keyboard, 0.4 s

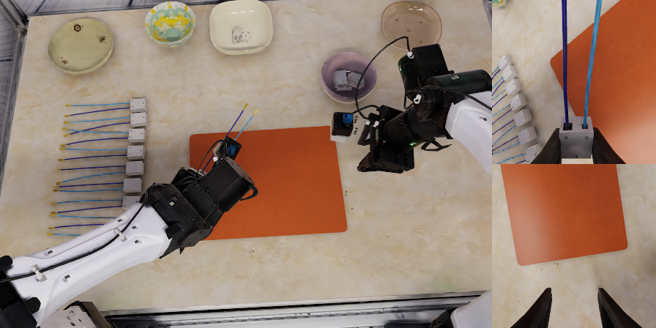R 190 743 312, -41 91 3, 10 2 99, 49. L -114 770 269, -9 80 60, 82 40 -41, 24. Camera 853, -3 93 37, 100 4 0

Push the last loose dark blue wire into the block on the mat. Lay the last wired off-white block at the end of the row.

R> r1 L> a20 r1 s20 k4 q14 l10 x24
